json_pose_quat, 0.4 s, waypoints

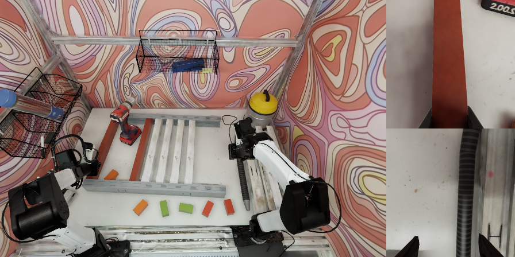R 310 -285 128, 37 -6 -93, -11 -99 2, 62. L 380 392 45, 66 -11 -74, -16 -99 0, 30. Camera -118 -16 872, 63 -8 -77, -12 -99 1
{"right": {"position": [0.310, -0.285, 0.128], "rotation": [0.019, 0.981, -0.052, 0.187], "gripper": 0.062}, "left": {"position": [0.380, 0.392, 0.045], "rotation": [0.030, 0.931, -0.075, 0.356], "gripper": 0.030}}

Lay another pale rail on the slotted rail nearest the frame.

{"right": {"position": [0.375, -0.163, 0.116], "rotation": [0.032, 0.973, -0.108, 0.202]}, "left": {"position": [0.372, 0.390, 0.029], "rotation": [0.037, 0.941, -0.066, 0.330], "gripper": 0.000}}
